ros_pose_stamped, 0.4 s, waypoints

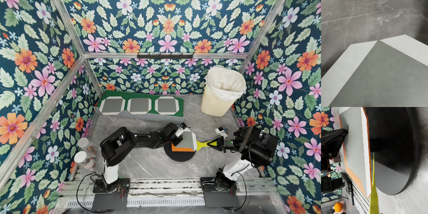R 199 -277 107, 20 87 -44, -6 -44 -90, 7. L 271 -112 89, 40 -69 -61, -86 -50 0, 0. Camera -146 42 898, 64 -2 -77, -2 -100 1
right_pose: {position: {x: 0.1995, y: -0.2775, z: 0.1071}, orientation: {x: -0.846, y: 0.080, z: -0.072, w: 0.522}}
right_gripper: {position: 0.0072}
left_pose: {position: {x: 0.2712, y: -0.1120, z: 0.0891}, orientation: {x: 0.778, y: -0.446, z: 0.384, w: 0.221}}
left_gripper: {position: 0.0000}

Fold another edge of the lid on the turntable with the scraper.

right_pose: {position: {x: 0.2057, y: -0.2676, z: 0.1211}, orientation: {x: -0.824, y: 0.082, z: -0.092, w: 0.553}}
right_gripper: {position: 0.0000}
left_pose: {position: {x: 0.2671, y: -0.1118, z: 0.0789}, orientation: {x: 0.786, y: -0.447, z: 0.372, w: 0.211}}
